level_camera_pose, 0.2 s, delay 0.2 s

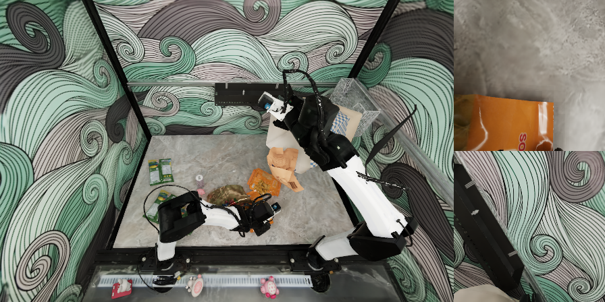R 176 340 515, -19 3 98, 47 -87 12, 3. L 176 846 306, 53 80 28, 44 1 -90, 31. Camera 887, 0 76 65, 100 0 0
R544585379481503598547413512003 L544711327553580528544501410031

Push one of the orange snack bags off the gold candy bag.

R544585379481503598547413512000 L546710327556579527544501410030
